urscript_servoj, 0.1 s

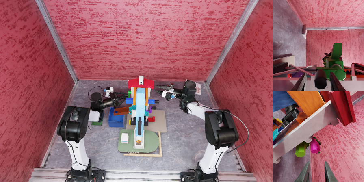R joints 9 107 64 46 -64 -52, 437 -82 263, 29 96 1, 55 -17 82, 25. L joints -6 111 49 62 57 -90, 432 122 184, 47 -88 -1, 1 -1 100, 42. Camera -122 37 898, 65 1 -76, 2 -100 1
servoj([0.1521, 1.8752, 1.1243, 0.7996, -1.1234, -0.9082]) # right
rq_move(189) # right
servoj([-0.0984, 1.9419, 0.8468, 1.0846, 0.9893, -1.5795]) # left
rq_move(144) # left

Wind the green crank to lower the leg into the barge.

rq_move(192) # right
servoj([-0.1018, 1.9426, 0.8510, 1.0956, 0.9845, -1.5838]) # left
rq_move(147) # left
